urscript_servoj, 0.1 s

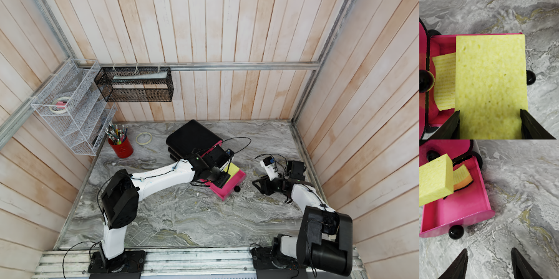R joints -15 75 32 -19 -40 -27, 289 -269 85, 52 54 -66, 49 -83 -29, 54. L joints -55 115 93 -39 -5 -9, 301 -96 121, 35 -35 -87, -70 -71 0, 63. Camera -123 -49 880, 64 0 -77, -2 -100 -1
servoj([-0.2575, 1.3056, 0.5665, -0.3254, -0.7027, -0.4765]) # right
rq_move(108) # right
servoj([-0.9606, 2.0060, 1.6306, -0.6837, -0.0896, -0.1622]) # left
rq_move(85) # left

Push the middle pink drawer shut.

rq_move(109) # right
servoj([-0.9504, 2.0510, 1.6604, -0.6691, -0.0842, -0.1494]) # left
rq_move(97) # left
